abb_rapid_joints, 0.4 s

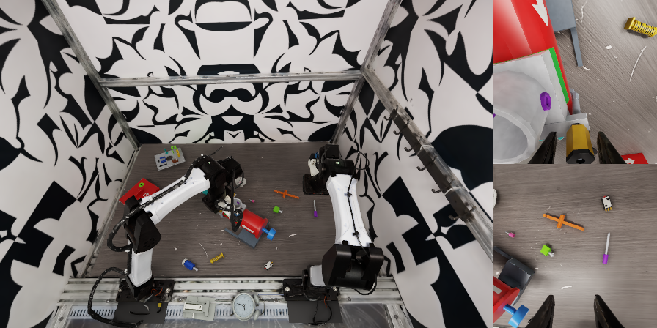R joints -7 81 83 -73 -7 -4, 301 -314 216, 33 9 -94, 0 -100 -10, 36. L joints -47 115 111 -86 -1 89, 260 32 155, 0 3 -100, -71 71 2, 37. Camera -133 -87 921, 62 1 -78, 0 -100 -2
T_ROB_R: MoveAbsJ [-6.6,81.1,82.9,-73.1,-7.4,-4.2], vmax, fine, tool0;
T_ROB_R: g_MoveTo 35.8;
T_ROB_L: MoveAbsJ [-46.7,115.1,111.4,-85.7,-1.4,89.2], vmax, fine, tool0;
T_ROB_L: g_MoveTo 37.4;

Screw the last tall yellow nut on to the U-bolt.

T_ROB_R: g_MoveTo 35.4;
T_ROB_L: MoveAbsJ [-46.5,114.6,111.3,-85.8,-0.9,29.5], vmax, fine, tool0;
T_ROB_L: g_MoveTo 37.9;
